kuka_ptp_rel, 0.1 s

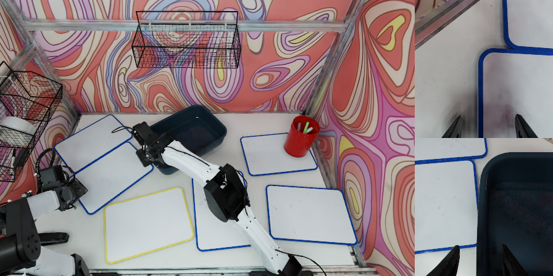R joints 48 145 135 -44 6 9, 431 150 96, 48 35 -80, 60 -80 1, 48. L joints 21 86 33 -2 -3 -24, 309 431 20, 50 25 -83, 68 -71 20, 58. Camera -120 -74 868, 63 0 -77, -1 -100 0

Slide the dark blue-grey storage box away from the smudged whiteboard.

R: PTP_REL {A1 0.13, A2 0.68, A3 0.26, A4 0.89, A5 0.41, A6 0.48}
R: GRIP(47.8)
L: GRIP(58.4)
